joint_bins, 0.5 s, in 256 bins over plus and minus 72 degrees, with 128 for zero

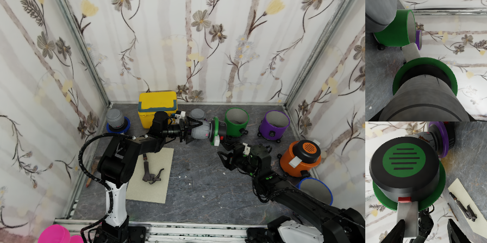R joints 25 65 26 22 -16 105, 311 -109 198, 72 64 -27, -42 8 -91, 55. L joints -21 117 67 42 60 -85, 409 -14 195, 13 -99 -8, 3 -8 100, 88. Camera -133 39 920, 63 2 -77, 2 -100 -1

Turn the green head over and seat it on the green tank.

128 129 129 128 128 128 140 129 128 128 127 127 128 179
